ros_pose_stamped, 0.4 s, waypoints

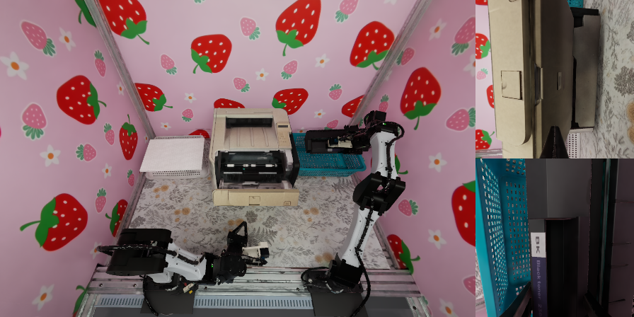R 519 -423 201, 48 24 -84, 87 0 50, 46. L 158 36 149, 94 -33 -10, -11 0 -99, 0. Camera -127 55 888, 64 1 -77, 1 -100 0
right_pose: {position: {x: 0.5190, y: -0.4228, z: 0.2006}, orientation: {x: 0.656, y: 0.701, z: 0.263, w: 0.097}}
right_gripper: {position: 0.0462}
left_pose: {position: {x: 0.1583, y: 0.0361, z: 0.1490}, orientation: {x: -0.441, y: 0.597, z: -0.553, w: 0.378}}
left_gripper: {position: 0.0000}

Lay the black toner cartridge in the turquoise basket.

right_pose: {position: {x: 0.5166, y: -0.4090, z: 0.1992}, orientation: {x: 0.654, y: 0.696, z: 0.292, w: 0.061}}
right_gripper: {position: 0.0018}
left_pose: {position: {x: 0.1564, y: 0.0311, z: 0.1515}, orientation: {x: -0.439, y: 0.598, z: -0.558, w: 0.372}}
